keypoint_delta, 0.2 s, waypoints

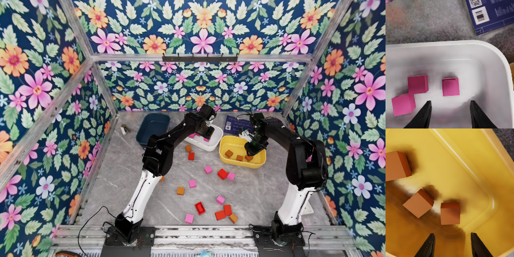R 312 800 527, 0 99 12, 84 -6 55, 45. L 79 794 650, 28 87 41, 83 0 -56, 52. Camera 875, 0 76 65, 100 0 0

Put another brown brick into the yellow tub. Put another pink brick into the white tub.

R501466497502499505494500500 L499457468491506483507504488
